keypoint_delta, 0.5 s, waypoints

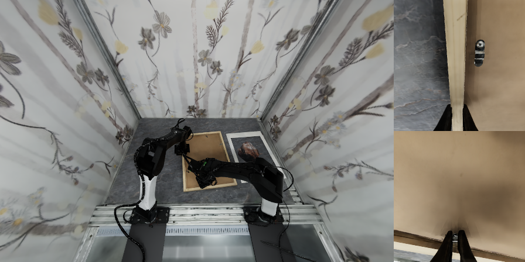R 58 778 217, 2 100 -1, 89 -1 45, 8. L -94 775 409, -1 100 -4, 99 1 12, 14. Camera 802, 1 77 63, 100 -1 0

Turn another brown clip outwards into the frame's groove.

R498498501506501513495501491 L501500503489500503516500505
